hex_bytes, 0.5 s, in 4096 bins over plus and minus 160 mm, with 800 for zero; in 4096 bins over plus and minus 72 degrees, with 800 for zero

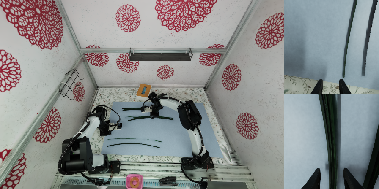R 65 870 518, -25 97 -1, 3 2 100, 35. L -255 831 360, 15 99 8, 12 6 -99, 27. Camera 901, -2 75 66, 100 2 0

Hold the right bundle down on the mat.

3D77D071D7D57F48A0FFFBEA3B59B67EF81E7ABB4F
